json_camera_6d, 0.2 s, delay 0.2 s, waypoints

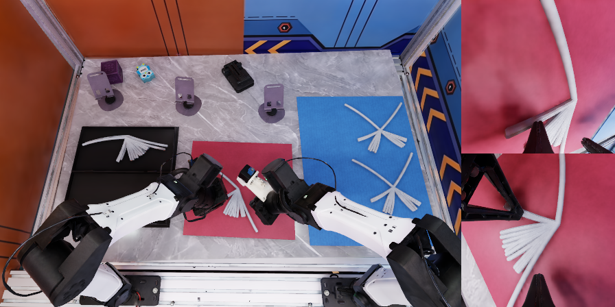R 64 141 834, -50 21 84, 60 -61 51, 0. L -25 130 860, 43 21 87, 81 -51 -28, 0. Camera 863, -2 -40 -92
{"right": {"position": [0.064, 0.141, 0.834], "rotation": [-0.623, -0.760, -0.183, 0.598, -0.614, 0.514], "gripper": 0.000}, "left": {"position": [-0.025, 0.130, 0.860], "rotation": [-0.385, -0.834, 0.395, 0.814, -0.509, -0.280], "gripper": 0.000}}

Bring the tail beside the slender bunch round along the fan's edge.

{"right": {"position": [0.103, 0.123, 0.799], "rotation": [-0.615, -0.768, -0.182, 0.607, -0.607, 0.513], "gripper": 0.000}, "left": {"position": [-0.022, 0.118, 0.837], "rotation": [-0.385, -0.839, 0.384, 0.802, -0.510, -0.310], "gripper": 0.000}}
